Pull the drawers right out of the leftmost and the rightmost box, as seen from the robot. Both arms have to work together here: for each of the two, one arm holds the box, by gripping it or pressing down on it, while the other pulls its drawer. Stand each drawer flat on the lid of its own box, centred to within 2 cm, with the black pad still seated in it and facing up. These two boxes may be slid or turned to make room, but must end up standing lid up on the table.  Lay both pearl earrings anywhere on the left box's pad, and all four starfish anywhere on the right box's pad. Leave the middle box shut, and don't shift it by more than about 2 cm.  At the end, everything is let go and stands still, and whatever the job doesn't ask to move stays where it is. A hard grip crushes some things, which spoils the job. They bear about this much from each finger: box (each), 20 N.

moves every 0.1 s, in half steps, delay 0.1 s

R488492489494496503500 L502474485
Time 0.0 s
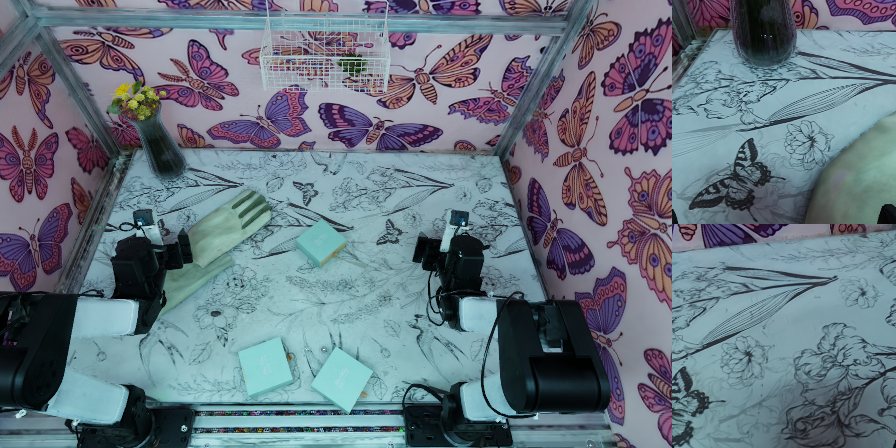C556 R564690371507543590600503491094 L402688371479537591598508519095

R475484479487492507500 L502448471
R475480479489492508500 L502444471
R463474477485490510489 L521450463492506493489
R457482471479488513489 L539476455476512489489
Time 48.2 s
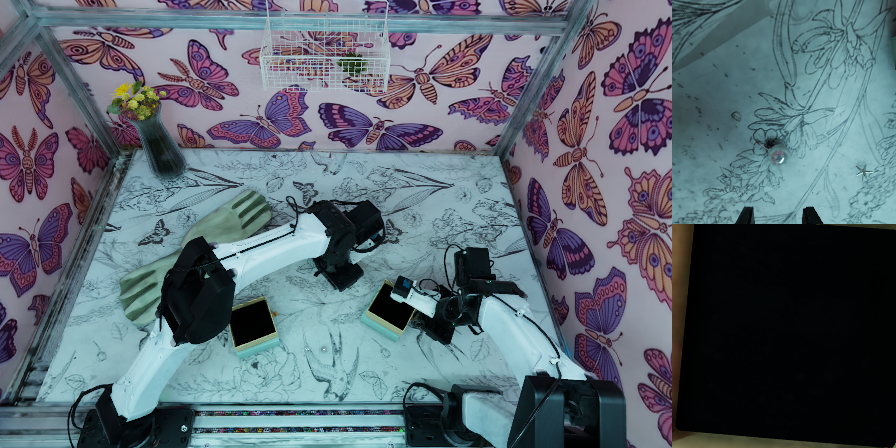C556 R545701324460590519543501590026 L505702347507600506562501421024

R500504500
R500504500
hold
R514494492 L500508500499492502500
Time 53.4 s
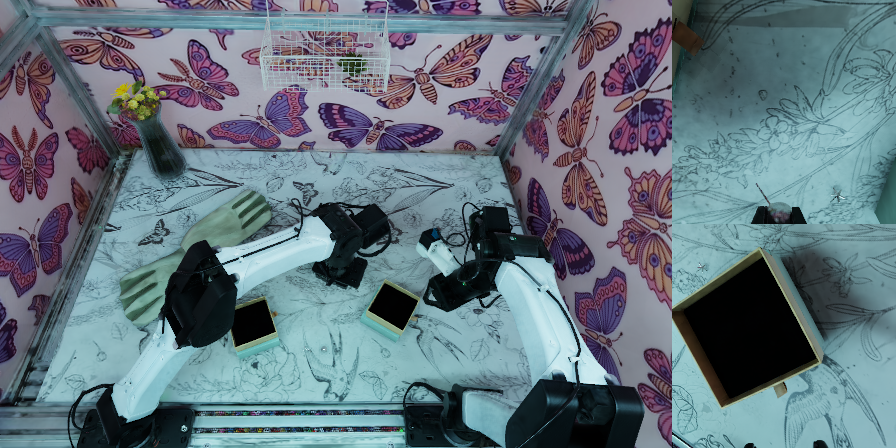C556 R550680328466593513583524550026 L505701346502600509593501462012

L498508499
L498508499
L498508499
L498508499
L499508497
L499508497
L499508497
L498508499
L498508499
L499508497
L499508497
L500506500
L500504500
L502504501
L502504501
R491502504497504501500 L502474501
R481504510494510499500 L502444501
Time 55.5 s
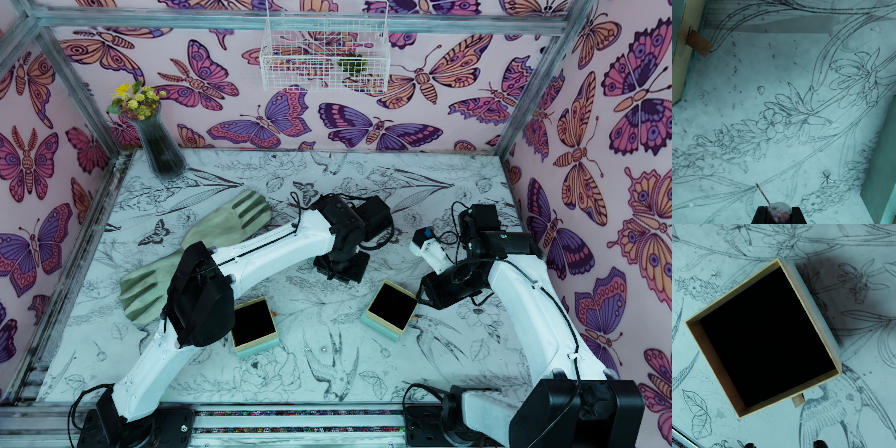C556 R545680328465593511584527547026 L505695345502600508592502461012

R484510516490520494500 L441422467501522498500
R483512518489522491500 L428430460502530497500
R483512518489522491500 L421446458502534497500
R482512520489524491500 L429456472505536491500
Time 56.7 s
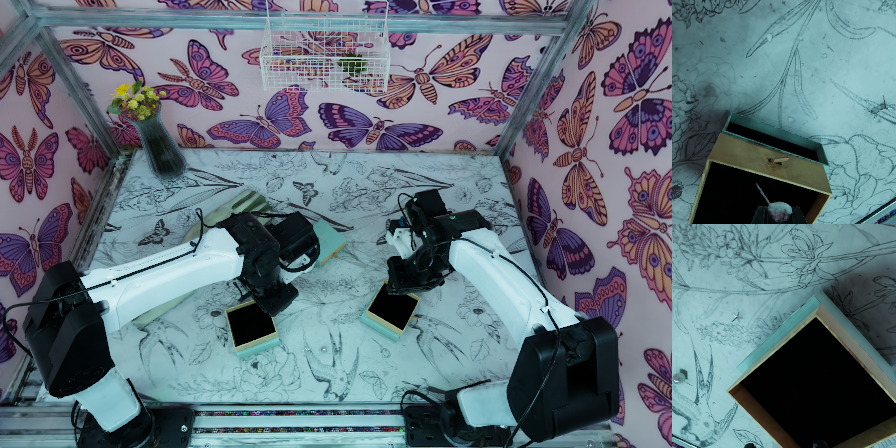C556 R531683334471596503594527523026 L468686325502600503566501425012

R477514524492528489500 L459508486508530491500
R475516525492530486500 L474526493506526490500
R468516528490532485500 L489544499505518491500
R466518529490534485500 L504548509508512491500
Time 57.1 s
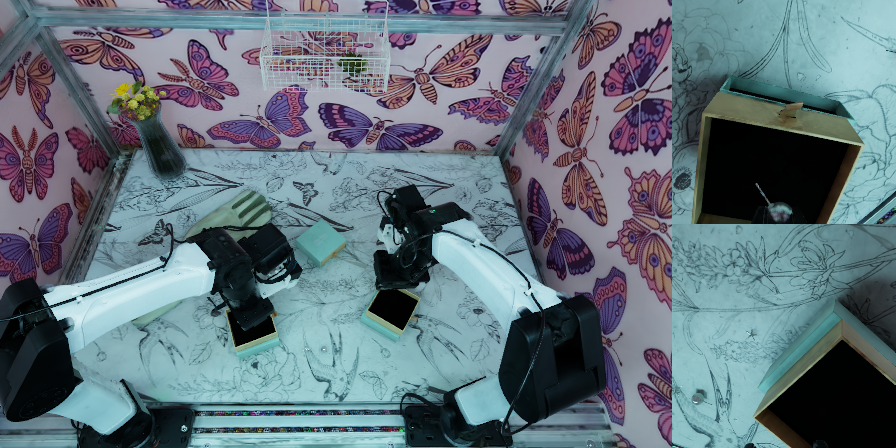C556 R525684337475597501596525512026 L460692320501600501557500418012

R468520528491536483500 L516534516509508489500
R469520526493536484500 L519524520509504489500
R469520526494536483500 L516512516508504491500
R469520526494536483500 L511506513506502494500
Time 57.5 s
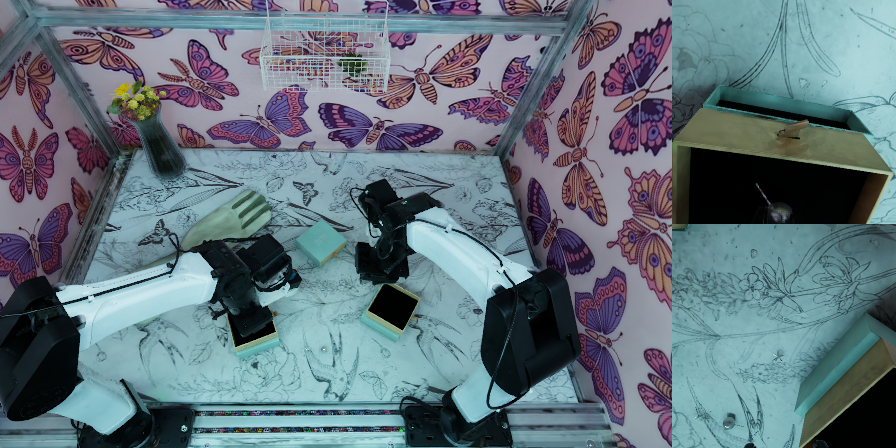C556 R517686340479598499598521498026 L461697321504600503555501417012

R469520526494536483500 L509500509503502495514
R470520525494536483500 L507498508503502495512
R471520523495538481500 L506496506502502497507
R472522521496538479500 L504496505
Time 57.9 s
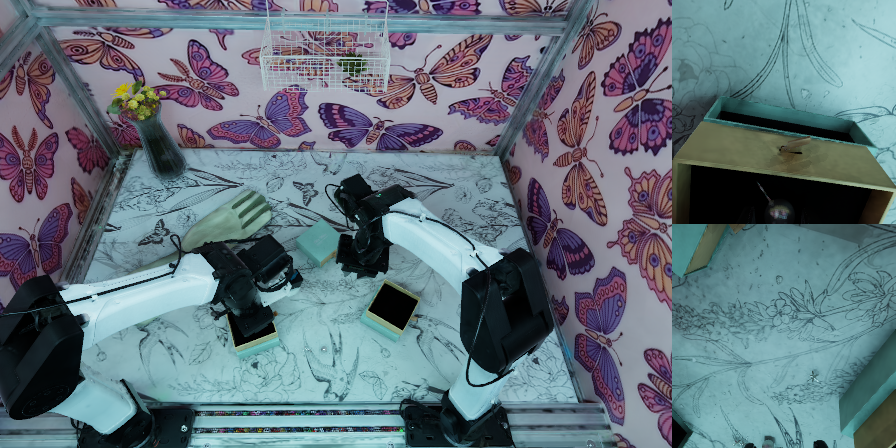C556 R509687345482598500597518484026 L462698322505600504555501416023

R473522519496536479500 L501466503
R476524519496536479500 L497436501
R478524520496536479500 L505424498502506492500
R478524520497538477500 L515420494502512488500
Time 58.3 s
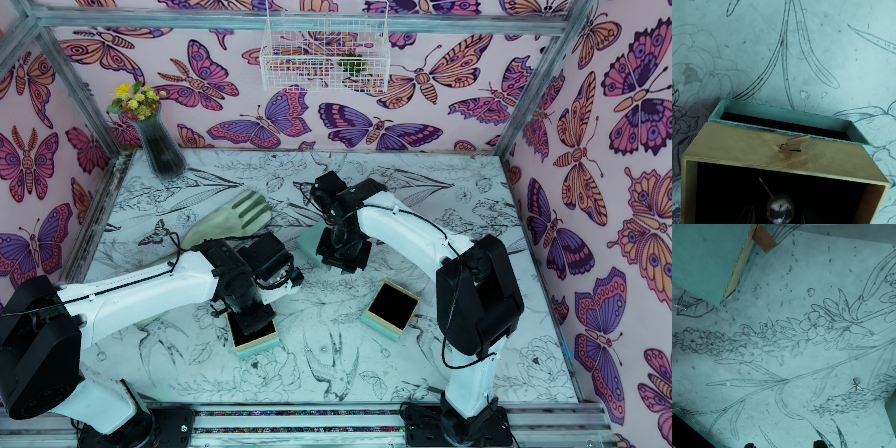C556 R501688348486599500594513470026 L463693323506600505554501416023

R478526520497536477500 L524450481501524482500
R476526519498536476500 L537478475501532478500
R479526518499536477500 L549498470503540474500
R480526516499536477500 L554508469505544471500
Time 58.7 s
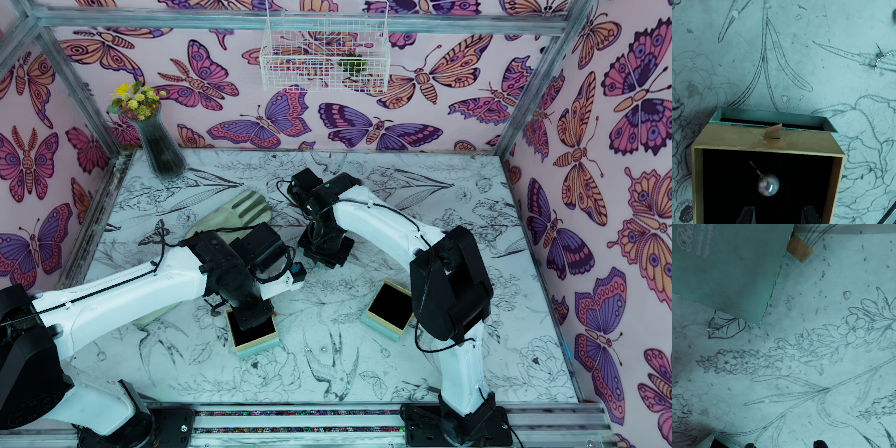C556 R492690352491600501590509457026 L466689321514599503544496410023

R482528515501536478500 L564510472507546467500
R483528518502536476500 L567508478509546464500
R483530518502536476500 L573504481511548460500
R482530520502536476500 L573504481514548459500
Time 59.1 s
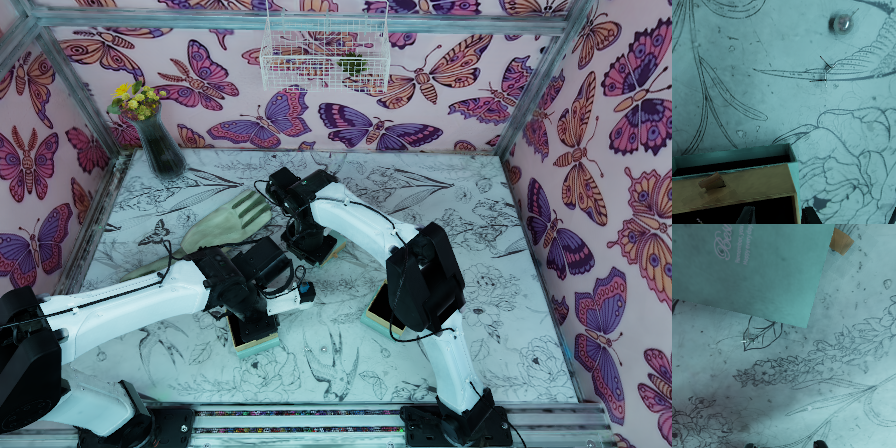C556 R484691355495600503583506444026 L472694316526596499524492403023

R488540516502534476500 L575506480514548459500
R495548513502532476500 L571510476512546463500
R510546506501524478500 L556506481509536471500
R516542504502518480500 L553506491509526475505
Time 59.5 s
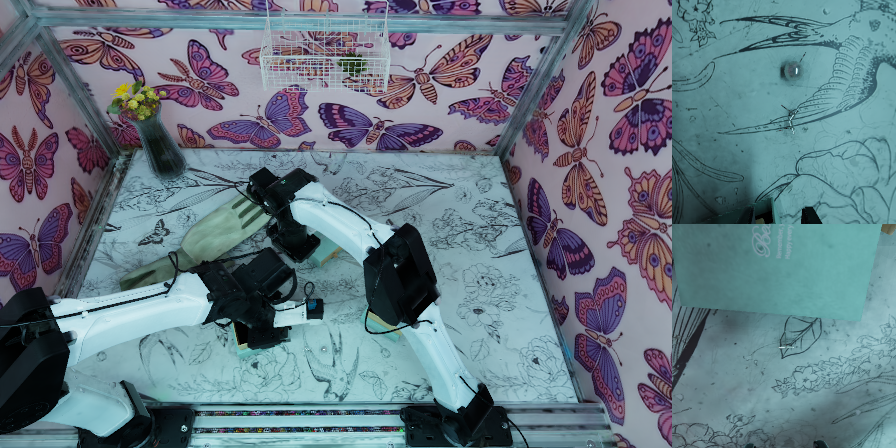C556 R478695358499600504575504434027 L480697313540592496502495400023

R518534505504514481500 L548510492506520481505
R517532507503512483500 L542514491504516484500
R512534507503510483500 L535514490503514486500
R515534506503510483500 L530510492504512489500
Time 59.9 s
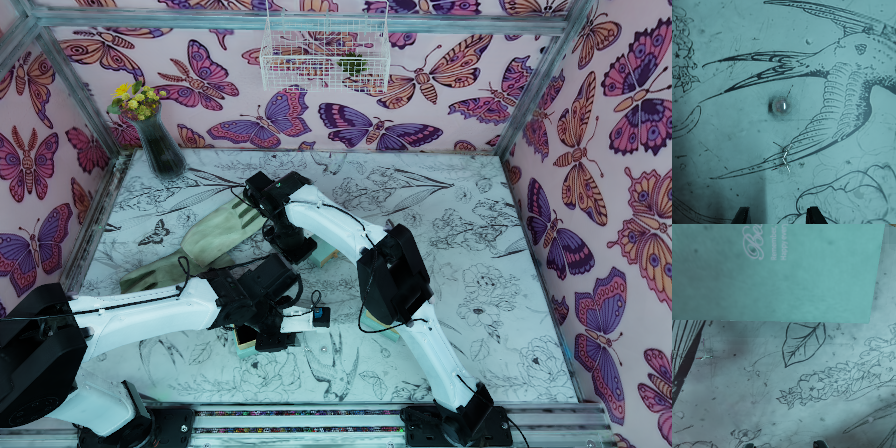C556 R478697358500600505572503430027 L484700312545589495495497400028

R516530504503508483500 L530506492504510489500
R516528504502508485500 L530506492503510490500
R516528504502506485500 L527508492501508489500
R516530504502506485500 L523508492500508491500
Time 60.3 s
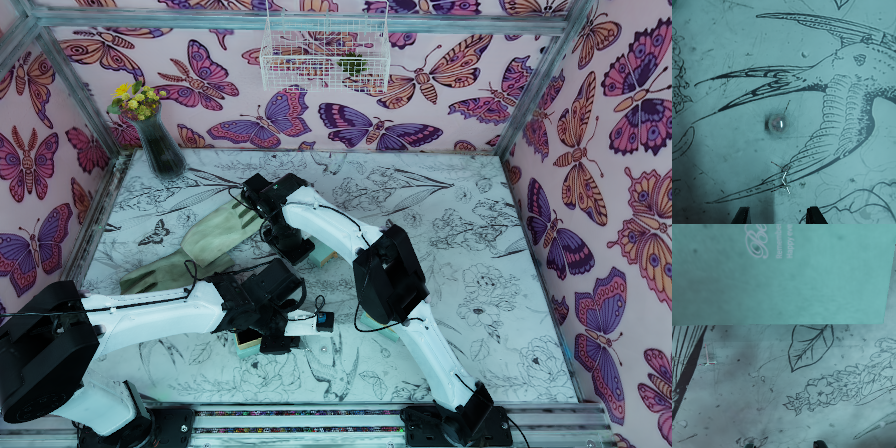C556 R477698359501600505570503429027 L487702312547588495492499400028

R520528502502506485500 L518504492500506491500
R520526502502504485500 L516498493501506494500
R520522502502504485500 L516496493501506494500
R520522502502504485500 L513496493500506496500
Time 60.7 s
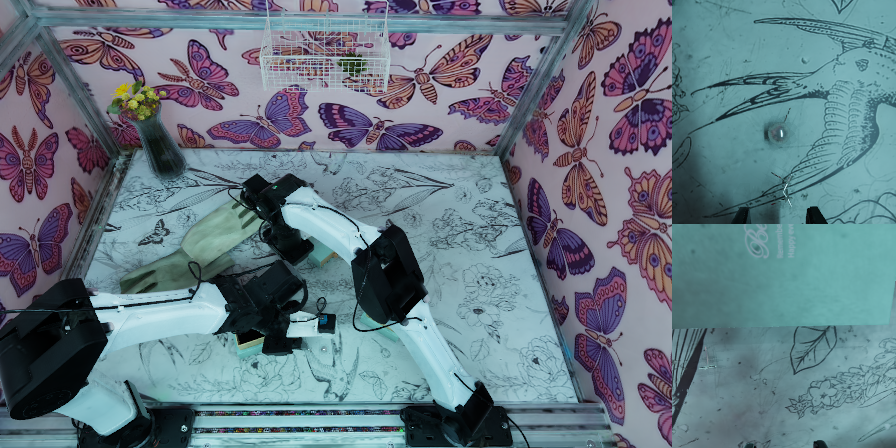C556 R477699359501600505569503428027 L488703312548588495491499400028

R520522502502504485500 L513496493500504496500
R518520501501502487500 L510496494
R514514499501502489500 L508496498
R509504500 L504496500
